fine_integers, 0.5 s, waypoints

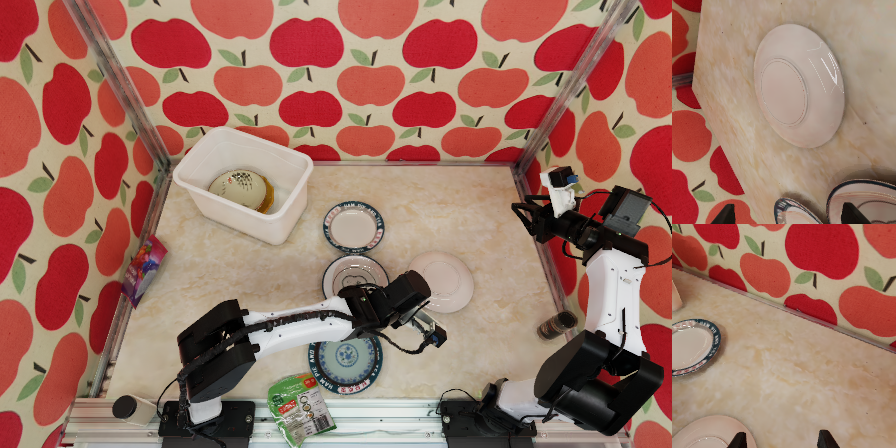R 389 -377 283, 78 46 -42, 50 -86 0, 39. L 240 -146 145, 50 -54 -68, -46 51 -73, 59. Camera -86 37 946, 54 -1 -84, 0 -100 1
38905,-37697,28302,-23513,-6357,-14957,3889,23975,-14567,14549,-9508,24605,-10650,5929

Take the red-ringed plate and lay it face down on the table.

done
